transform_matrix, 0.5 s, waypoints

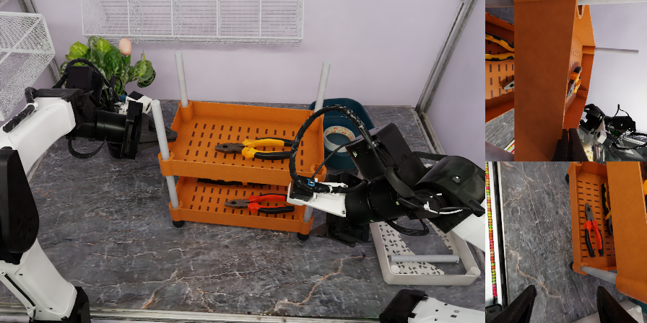R 148 -142 220, 36 51 -78, 93 -18 32, 59. L 324 139 248, 13 -94 -31, 6 -31 95, 0. Camera -249 -4 768, 69 -1 -72, 0 -100 1
right matrix: -0.019 0.931 0.363 0.148 0.841 -0.182 0.510 -0.142 0.541 0.315 -0.780 0.220; gripper: 0.059
left matrix: 0.990 0.061 0.128 0.324 0.140 -0.309 -0.941 0.139 -0.018 0.949 -0.314 0.248; gripper: 0.000

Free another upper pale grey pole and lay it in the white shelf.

right matrix: 0.081 0.787 0.612 0.196 0.390 -0.590 0.707 0.001 0.917 0.181 -0.354 0.329; gripper: 0.060
left matrix: 0.988 0.082 0.128 0.323 0.147 -0.323 -0.935 0.139 -0.035 0.943 -0.331 0.241
